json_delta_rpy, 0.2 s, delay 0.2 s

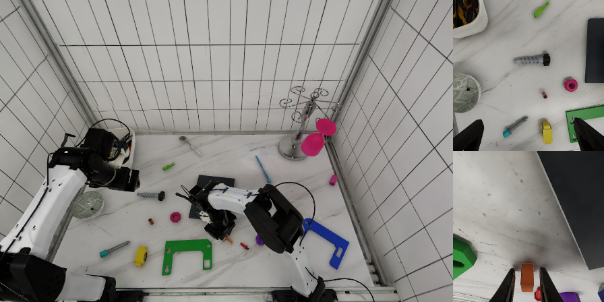R 213 -53 17, -14 -17 -97, 76 -65 0, 27. L 304 274 231, 34 -4 -94, -13 -99 -1, 94. Camera -126 -65 893, 65 0 -76, 0 -100 -1

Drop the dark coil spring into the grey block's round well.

{"right": {"position": {"x": 4.7, "y": -7.0, "z": 20.3}, "rotation": {"roll": 0.6, "pitch": -0.1, "yaw": 1.6}, "grip": 0.32}}
